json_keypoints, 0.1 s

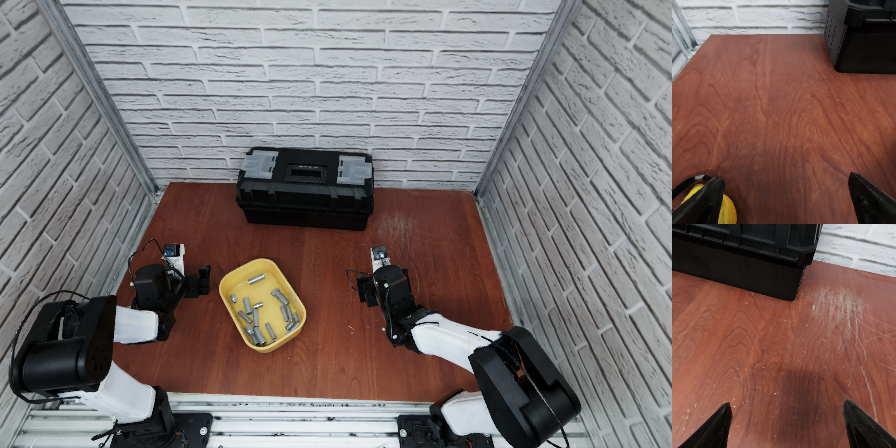R 347 -177 104, 85 11 -52, 20 -97 12, 81. L 378 334 68, 88 -1 -47, -1 -100 1, 93. Camera -119 -54 885, 63 -1 -78, 0 -100 2
{"right": {"points": [245.7, -190.2, 166.2, 337.5, -128.3, 97.9, 357.2, -226.2, 109.6]}, "left": {"points": [271.7, 334.7, 123.9, 377.5, 276.9, 68.3, 378.2, 390.1, 67.4]}}

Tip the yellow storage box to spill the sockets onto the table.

{"right": {"points": [237.6, -159.2, 182.1, 328.0, -99.7, 111.1, 347.3, -194.0, 122.8]}}
